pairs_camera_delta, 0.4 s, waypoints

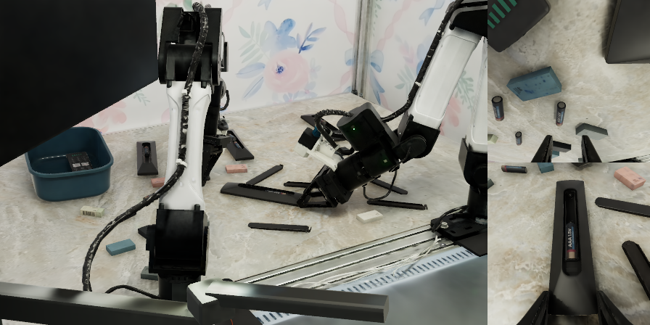R 124 67 1404, -75 45 49, 34 -37 86, 43. L -93 30 1386, -14 98 15, 93 18 -32, 23. Camera 639, 1 -92 -40

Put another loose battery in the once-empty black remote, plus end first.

R: position x=+0 y=+0 z=+0 rotation rx=+0.0 ry=+0.0 rz=+0.0 grip=-11 | L: position x=-10 y=+15 z=+7 rotation rx=+0.3 ry=+6.0 rz=+1.4 grip=+1
